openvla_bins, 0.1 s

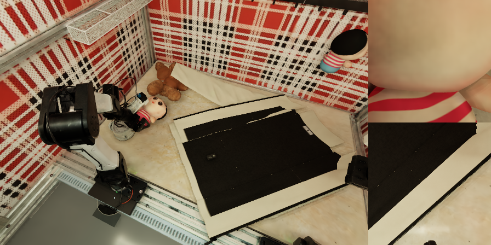R 440 139 474, 16 25 95, 92 31 -24, 0. L -198 -14 838, 45 17 88, 69 56 -46, 94. Camera 700, 0 -60 -80

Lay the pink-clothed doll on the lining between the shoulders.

128 128 128 128 128 128 0 128 128 128 128 128 127 255
